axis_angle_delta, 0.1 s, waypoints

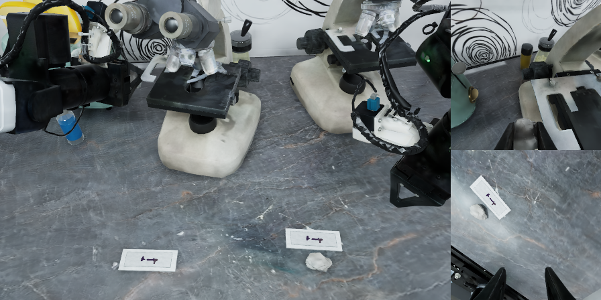R 217 -254 143, 11 12 -99, 71 -70 -1, 46. L 460 154 177, 79 -45 -43, -44 -89 11, 22. Camera -59 3 553, 66 -1 -75, -4 -100 -2

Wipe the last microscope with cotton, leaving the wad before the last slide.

right position: 0.0 0.0 0.0; rotation: 0.41 -0.24 0.88 0.2; gripper: 4.5
left position: -0.7 -2.0 0.2; rotation: 0.08 0.68 -0.73 1.7; gripper: 1.5
